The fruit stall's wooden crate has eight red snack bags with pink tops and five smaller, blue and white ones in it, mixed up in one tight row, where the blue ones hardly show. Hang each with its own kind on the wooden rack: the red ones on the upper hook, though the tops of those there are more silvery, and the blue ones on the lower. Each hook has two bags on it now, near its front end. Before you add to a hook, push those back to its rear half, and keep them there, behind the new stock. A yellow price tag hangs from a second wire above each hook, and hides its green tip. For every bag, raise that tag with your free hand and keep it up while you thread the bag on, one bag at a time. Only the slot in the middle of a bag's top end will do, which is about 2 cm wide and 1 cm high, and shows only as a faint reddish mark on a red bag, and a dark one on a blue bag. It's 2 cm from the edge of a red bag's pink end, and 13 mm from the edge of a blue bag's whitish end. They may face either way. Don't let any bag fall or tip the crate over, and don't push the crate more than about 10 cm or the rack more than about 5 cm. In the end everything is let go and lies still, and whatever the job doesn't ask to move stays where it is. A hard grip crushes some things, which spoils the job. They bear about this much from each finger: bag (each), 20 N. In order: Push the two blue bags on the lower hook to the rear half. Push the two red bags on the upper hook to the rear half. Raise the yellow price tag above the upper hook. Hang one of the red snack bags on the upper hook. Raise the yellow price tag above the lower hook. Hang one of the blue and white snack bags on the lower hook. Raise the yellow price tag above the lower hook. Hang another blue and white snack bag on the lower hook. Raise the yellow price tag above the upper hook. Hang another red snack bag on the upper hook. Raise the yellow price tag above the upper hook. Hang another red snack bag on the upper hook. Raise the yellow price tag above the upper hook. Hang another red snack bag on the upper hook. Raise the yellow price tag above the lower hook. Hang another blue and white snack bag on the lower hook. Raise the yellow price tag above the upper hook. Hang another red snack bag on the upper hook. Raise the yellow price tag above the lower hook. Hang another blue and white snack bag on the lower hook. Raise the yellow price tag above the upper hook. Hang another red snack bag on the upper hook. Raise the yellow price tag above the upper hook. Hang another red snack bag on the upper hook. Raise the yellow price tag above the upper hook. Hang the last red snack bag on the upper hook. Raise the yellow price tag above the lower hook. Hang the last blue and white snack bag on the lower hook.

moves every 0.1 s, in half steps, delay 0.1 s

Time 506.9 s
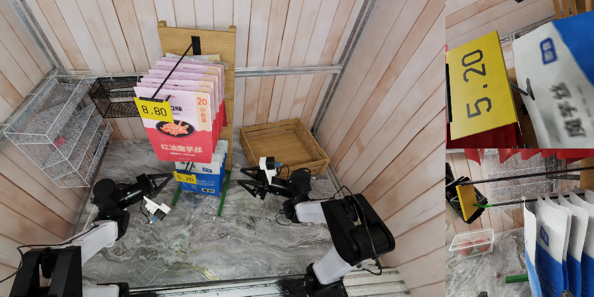C547 R512654362404491527526512596050 L453648360586496551485593534002

R511500478502494501500 L463504461495502501540
R501500487 L456506448496502500529
R499504490 L460510446493504500509
R498508492 L468518453491506499505
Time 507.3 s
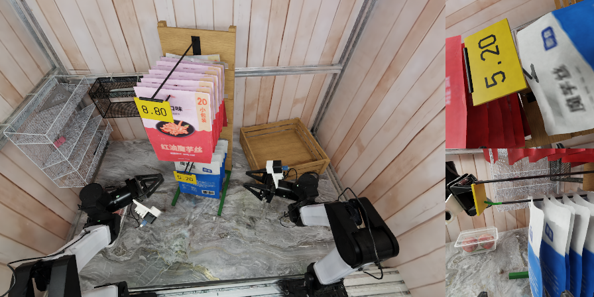C547 R515653359404489525524509597050 L445646356586495551483592536048

R499510495 L475516460489506498500
R499508497 L481516465490504497500
R500504500 L484514469492504498500
L486514473492504498500
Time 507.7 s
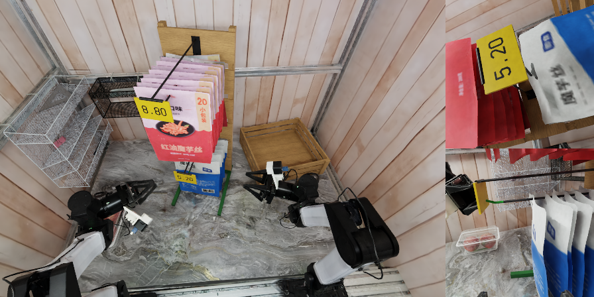C547 R515654359404490525524510597050 L441646351586496550484592535050

L488512477494502499500
L488512477494502499500
L488510477494500499500
L488512481492500498500
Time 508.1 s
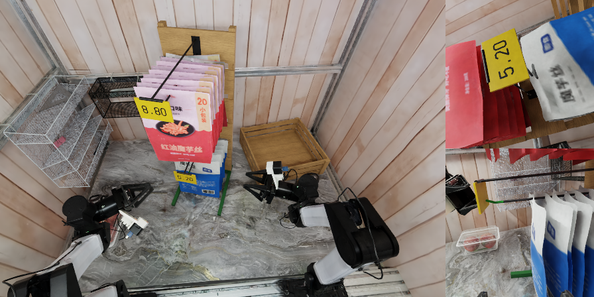C547 R515654359404490525524510597050 L439646348587496549484592535050

L493512484493500496500
L497514489493500496500
L499514495491500495500
L497514498490500497500
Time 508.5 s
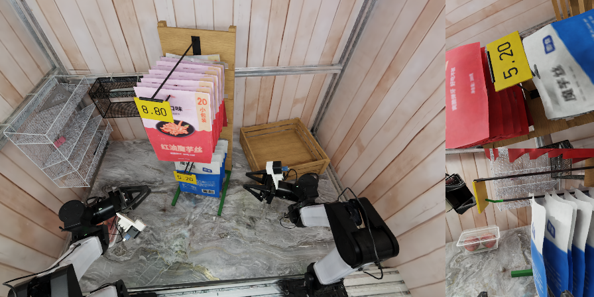C547 R515654359404490525524511596050 L438646346587496549484592537050

L496516500490498497500
L497516501490498497500
L497514501490498497500
L498512499494498499500
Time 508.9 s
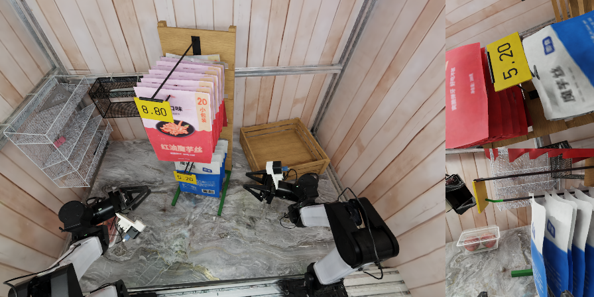C547 R515654359404490525524511596050 L438646346587496549485592535050

L498506499
L500502500
hold
hold
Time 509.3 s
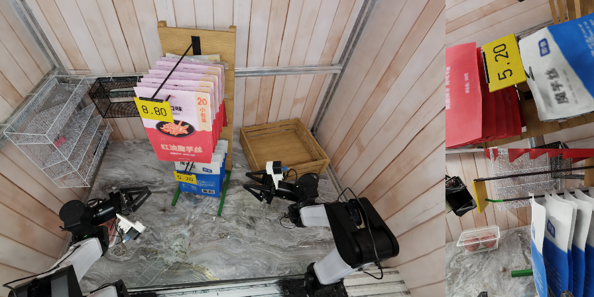C547 R515654359404490525524511596050 L437648346587497549485593532050

hold
hold
hold
hold
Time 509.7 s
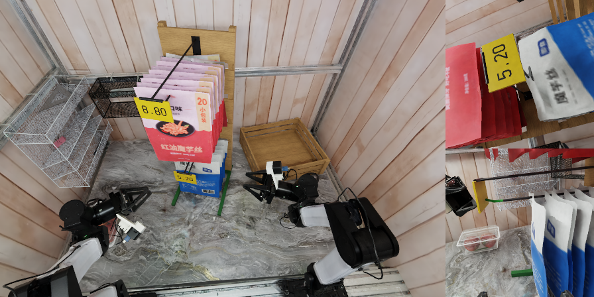C547 R515654359404490525524511596050 L437648346587497549485593533050

hold
hold
hold
hold
